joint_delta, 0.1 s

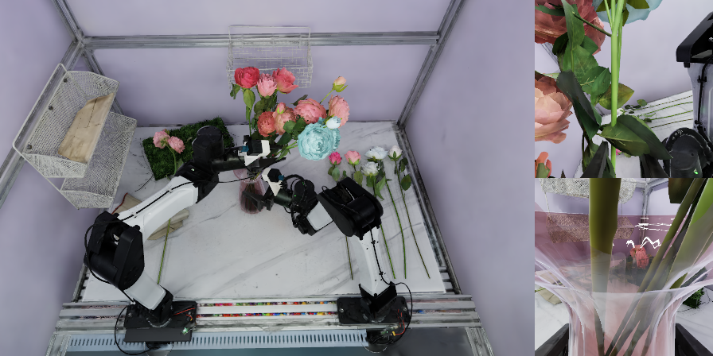R joints 33 124 47 80 -32 2, 370 42 129, 43 90 4, 90 -43 -1, 78. L joints -31 90 68 19 50 30, 323 -40 343, 15 -99 -4, -88 -12 -45, 26. Camera -194 -6 994, 56 0 -83, -2 -100 -1

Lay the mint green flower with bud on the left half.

R500500500500500500492 L480534534527469483501
